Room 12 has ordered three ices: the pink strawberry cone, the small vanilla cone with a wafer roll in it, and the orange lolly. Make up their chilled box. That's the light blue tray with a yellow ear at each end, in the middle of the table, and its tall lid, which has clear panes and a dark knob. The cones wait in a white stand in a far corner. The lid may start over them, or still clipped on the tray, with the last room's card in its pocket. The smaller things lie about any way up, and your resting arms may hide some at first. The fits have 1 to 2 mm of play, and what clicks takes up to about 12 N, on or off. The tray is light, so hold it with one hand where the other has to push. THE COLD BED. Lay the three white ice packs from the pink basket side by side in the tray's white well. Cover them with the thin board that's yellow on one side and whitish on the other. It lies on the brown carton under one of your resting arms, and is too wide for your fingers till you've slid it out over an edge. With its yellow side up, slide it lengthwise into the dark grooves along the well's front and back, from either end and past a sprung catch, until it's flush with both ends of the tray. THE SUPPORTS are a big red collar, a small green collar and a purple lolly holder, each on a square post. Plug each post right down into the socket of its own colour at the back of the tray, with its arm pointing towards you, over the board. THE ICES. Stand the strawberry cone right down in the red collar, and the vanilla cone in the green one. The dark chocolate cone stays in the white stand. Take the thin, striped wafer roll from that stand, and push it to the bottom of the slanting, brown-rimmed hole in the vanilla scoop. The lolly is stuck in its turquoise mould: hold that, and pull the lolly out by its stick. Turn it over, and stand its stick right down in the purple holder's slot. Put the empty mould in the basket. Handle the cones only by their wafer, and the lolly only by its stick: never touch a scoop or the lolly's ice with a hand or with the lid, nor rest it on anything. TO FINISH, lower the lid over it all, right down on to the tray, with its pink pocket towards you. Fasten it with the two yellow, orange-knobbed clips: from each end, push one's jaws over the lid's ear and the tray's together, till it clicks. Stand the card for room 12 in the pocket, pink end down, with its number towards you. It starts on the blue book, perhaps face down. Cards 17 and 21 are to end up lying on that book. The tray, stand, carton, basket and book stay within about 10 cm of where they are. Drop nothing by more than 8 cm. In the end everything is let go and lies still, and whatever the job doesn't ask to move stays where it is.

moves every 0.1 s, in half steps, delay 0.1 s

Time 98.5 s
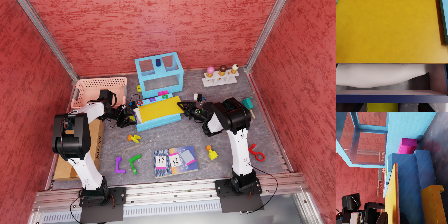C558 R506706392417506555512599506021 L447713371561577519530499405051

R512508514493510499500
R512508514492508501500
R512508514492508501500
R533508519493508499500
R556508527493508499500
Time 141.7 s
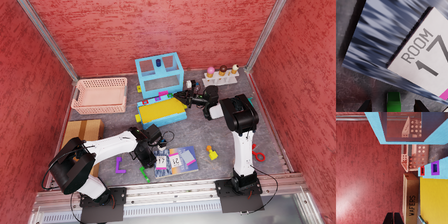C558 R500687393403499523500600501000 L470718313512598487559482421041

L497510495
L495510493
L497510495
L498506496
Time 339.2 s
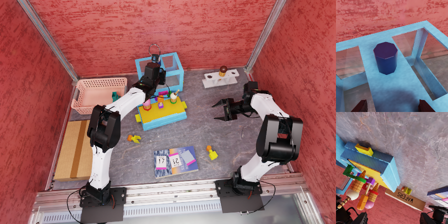C558 R550693368427565520514543411052 L480676426514539591599499485051

L497456513519494495500
L497466507515494497500
L496474505511496499500
L496478505508496499500
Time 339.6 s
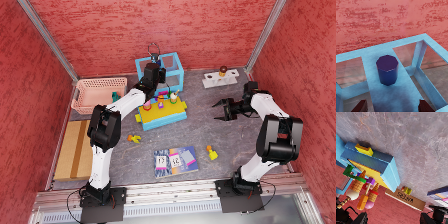C558 R550693368427565520514543411052 L481673428514533594599499486051

L496482502506496499500
L499486502
L499488502
L499490502
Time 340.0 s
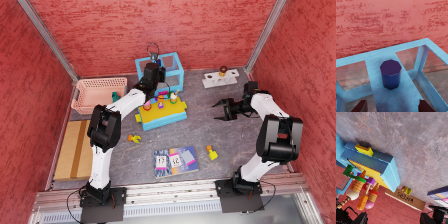C558 R550693368427565520514543411052 L480672428512531594599499488051

L500490500
L503492500
L503492500
L500492500
L500492500
L500492500
L503492500
L500492500
L500492500
L500496500
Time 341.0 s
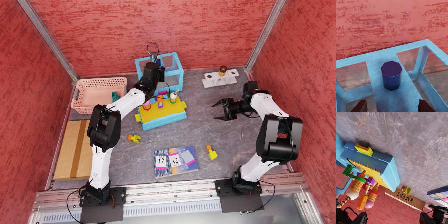C558 R550693368427565520514543411052 L480671428512531595599499488051

L501496498
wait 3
L498498519
L497498536501498498500
L501506550
L498538550
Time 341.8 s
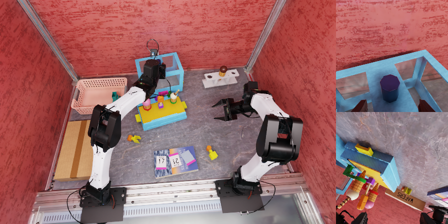C558 R550693368427565520514543411052 L481663432512524596599497488051

L495566542488500506500
L494574533487500507500
L499562527488502506500
L500550526491502505500
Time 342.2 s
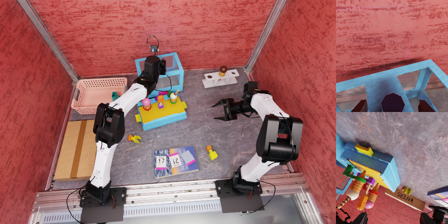C558 R550693368427565520514543411052 L480667438510526596599498490051

L499544520492502504500
L499548520492502504500
L498552522490502503500
L498554524489502504500
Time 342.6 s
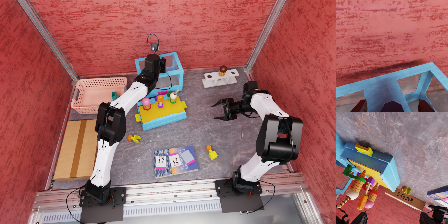C558 R550693368427565520514543411052 L481666440510525596599497490051

L498554519489502504500
L498552512489502504500
L498552506489502504500
L499548507492502504500
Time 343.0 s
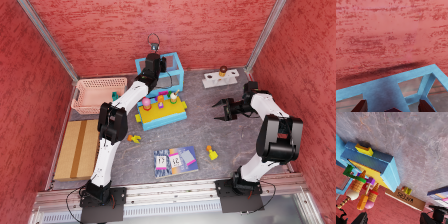C558 R550693368427565520514543411052 L481667442510525596600498490051

L499548507492502504500
L499548507492502504500
L498542506492502504500
L498528503
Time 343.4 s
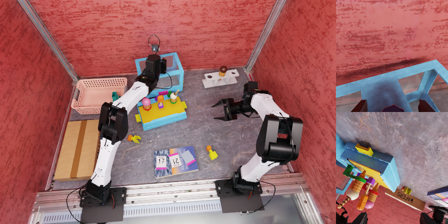C558 R550693368427565520514543411052 L481672442510528595599499490051

L499510502
hold
hold
hold
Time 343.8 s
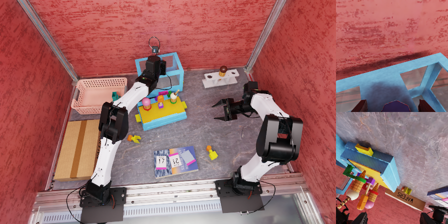C558 R550693368427565520514543411052 L480673443510530595599499489051

L500496500501500498460
L500496500501500498460
L500496500501500498467
L498498499500500500473
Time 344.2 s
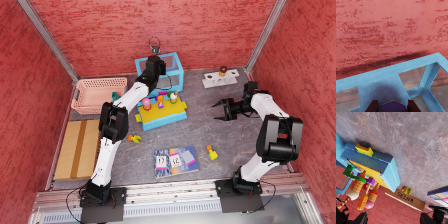C558 R550693368427565520514543411052 L481673443511530595599499489028

L500498500500500500473
L498496499500500500473
L498484499
L498470499
L498456499
L498444499
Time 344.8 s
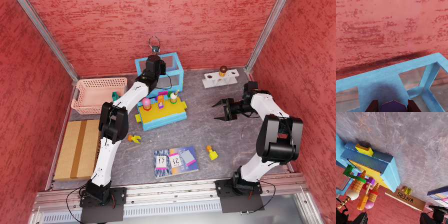C558 R550693368427565520514543411052 L481673442511531594599499489028

L500432500
L499422502508500496490
L500412503512500494490
L500404503515500494490
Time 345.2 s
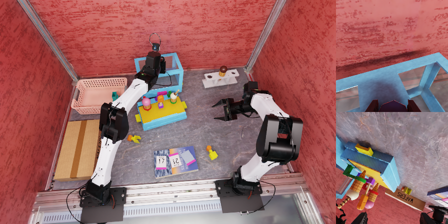C558 R550693368427565520514543411052 L481670442511536593599500488028

L500402503515498494490
L500406503515498494490
L500422503515498494490
L499438502514498496490
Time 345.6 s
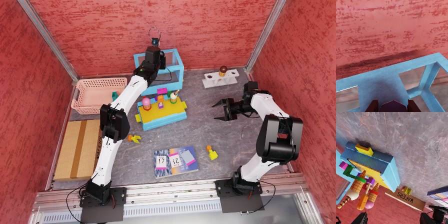C558 R550693368427565520514543411052 L481663442511535593599500488028

L499450502514498496490
L500450503515498494490
L500442503518498494490
L501440506518498494490
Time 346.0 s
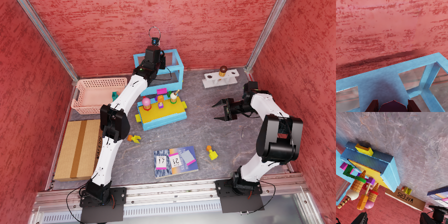C558 R550693368427565520514543411052 L481664442511537592599501488028

L499440504518498494490
L499442504518498494490
L500452503515498494490
L499462502511500496490
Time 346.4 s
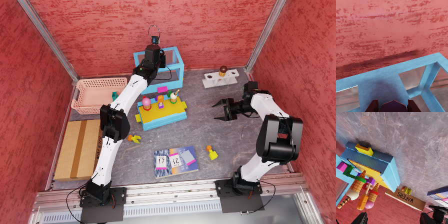C558 R550693368427565520514543411052 L481660443511533594599499488028

L498472499507500498490
L498476496
L498480496
L498482496
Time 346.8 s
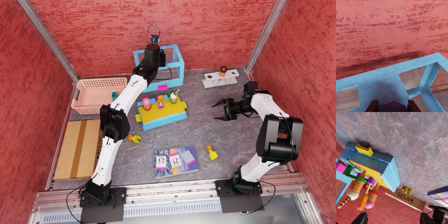C558 R550693368427565520514543411052 L481659443511531595599499489028

L498484496
L498484496
L498484496
L498484496
L498488496
L500494497
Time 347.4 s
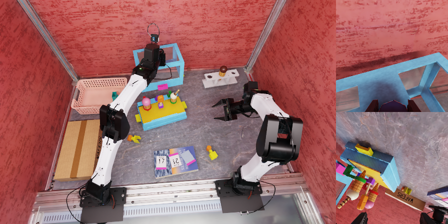C558 R550693368427565520514543411052 L481657443511529595599499489028

hold
L500508500
L500512500
L502510501
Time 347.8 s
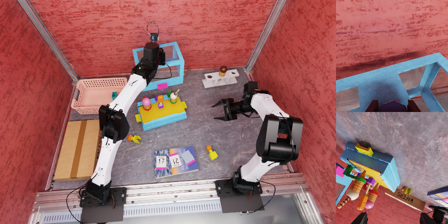C558 R550693368427565520514543411052 L481656442511529595599498489028

L502510501
L500510500
L500510500
L500510500
L500510500
L489496494
L477482487
L462464480
L452446474497498500490
L447434473
L451438471
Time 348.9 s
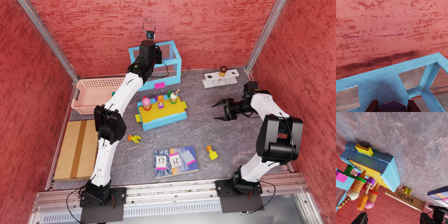C558 R550693368427565520514543411052 L474648439509529595600499491028

L455450469
L461462469493504502490
L465472467490504503490
L469476465490504503490
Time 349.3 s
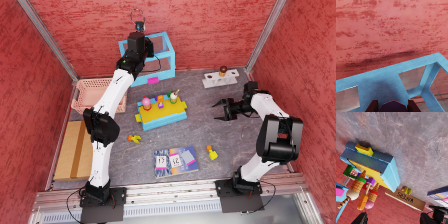C558 R550693368427565520514543411052 L466635435508526596600498493028

L471476459490504503490
L474470456490504503490
L472468455493504502490
L474466456493504502490
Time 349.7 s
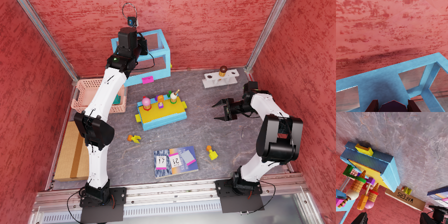C558 R550693368427565520514543411052 L461627428507527596600499493028

L474466456493502502490
L474468456492502501490
L488474454492502501490
L499472450494502501490
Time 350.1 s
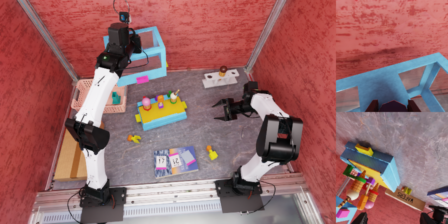C558 R550693368427565520514543411052 L456619421506528596600499494028

L521482448
L540494450
L555512454493500499490
L560528461493500499490
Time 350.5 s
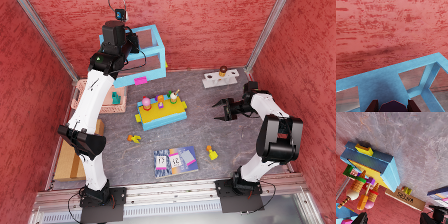C558 R550693368427565520514543411052 L459612412508527596600499492028

L553538468491496498490
L543538468491494498490
L542524467494492498490
L542516464497492498490
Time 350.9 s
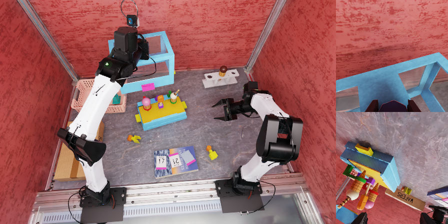C558 R550693368427565520514543411052 L469615406509530595600500491028

L542514460497490498490
L540518463497490498490
L526524477494490498490
L519528482493490499490
